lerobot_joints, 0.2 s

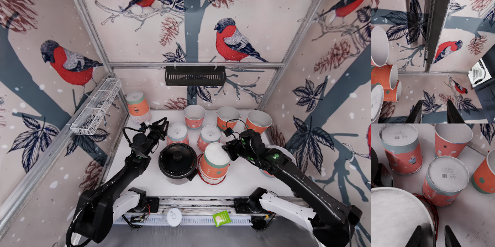R joints 36 51 54 -44 3 -7, 232 -149 232, 64 41 -65, 61 -79 11, 26. L joints -16 59 28 40 14 -100, 332 166 311, 86 -49 17, -8 19 98, 27. Camera -152 55 849, 66 1 -75, 1 -100 0
{"right_j1.pos": 35.8, "right_j2.pos": 50.5, "right_j3.pos": 53.5, "right_j4.pos": -44.4, "right_j5.pos": 3.3, "right_j6.pos": -6.6, "right_grip.pos": 29, "left_j1.pos": -15.8, "left_j2.pos": 58.5, "left_j3.pos": 28.4, "left_j4.pos": 39.6, "left_j5.pos": 14.1, "left_j6.pos": -100.3, "left_grip.pos": 30}

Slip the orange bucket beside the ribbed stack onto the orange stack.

{"right_j1.pos": 35.5, "right_j2.pos": 49.7, "right_j3.pos": 48.2, "right_j4.pos": -40.7, "right_j5.pos": 3.1, "right_j6.pos": -6.9, "right_grip.pos": 30, "left_j1.pos": -15.8, "left_j2.pos": 58.5, "left_j3.pos": 28.4, "left_j4.pos": 39.6, "left_j5.pos": 14.1, "left_j6.pos": -100.3, "left_grip.pos": 30}
